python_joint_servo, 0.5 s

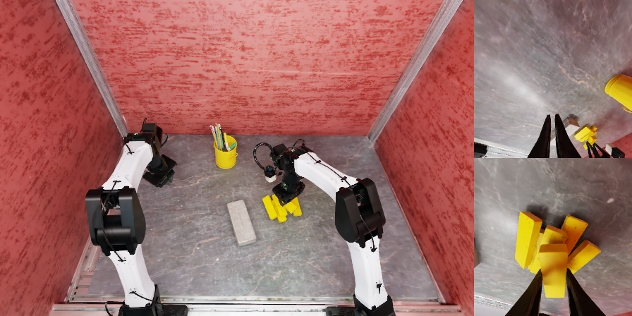R joints 26 128 105 -70 -1 -12, 373 -119 56, -4 -2 -100, 63 -78 -1, 29. L joints 3 112 98 -68 7 -53, 404 306 129, 13 -11 -99, 82 -55 17, 5. Camera -103 68 888, 63 -1 -78, 1 -100 1
right.servo_j([0.457, 2.226, 1.836, -1.227, -0.014, -0.218])
right.gripper.move(0.029)
left.servo_j([0.057, 1.959, 1.709, -1.184, 0.122, -0.933])
left.gripper.move(0.005)

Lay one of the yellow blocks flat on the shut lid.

right.servo_j([0.613, 2.189, 1.857, -1.250, -0.011, -0.500])
right.gripper.move(0.022)
left.gripper.move(0.003)
